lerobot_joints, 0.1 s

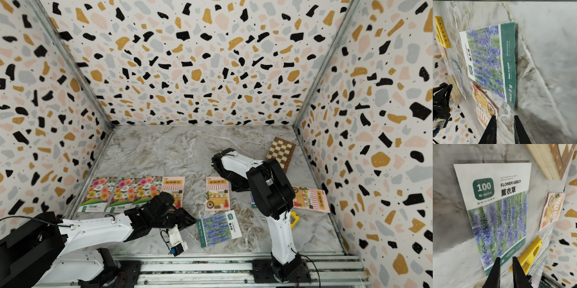R joints 30 122 85 -79 35 41, 305 -236 53, -2 -68 -73, -2 -73 68, 14. L joints -48 81 24 9 23 113, 162 26 38, 13 -72 -68, -12 67 -74, 19. Camera -57 -59 797, 64 -2 -77, -1 -100 1
{"right_j1.pos": 30.5, "right_j2.pos": 121.9, "right_j3.pos": 85.1, "right_j4.pos": -79.4, "right_j5.pos": 35.0, "right_j6.pos": 40.8, "right_grip.pos": 15, "left_j1.pos": -48.2, "left_j2.pos": 81.1, "left_j3.pos": 23.8, "left_j4.pos": 9.4, "left_j5.pos": 22.7, "left_j6.pos": 112.8, "left_grip.pos": 20}

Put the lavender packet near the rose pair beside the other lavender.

{"right_j1.pos": 29.0, "right_j2.pos": 119.0, "right_j3.pos": 82.9, "right_j4.pos": -80.7, "right_j5.pos": 37.7, "right_j6.pos": 38.6, "right_grip.pos": 16, "left_j1.pos": -48.2, "left_j2.pos": 81.0, "left_j3.pos": 23.8, "left_j4.pos": 9.4, "left_j5.pos": 22.7, "left_j6.pos": 112.8, "left_grip.pos": 20}
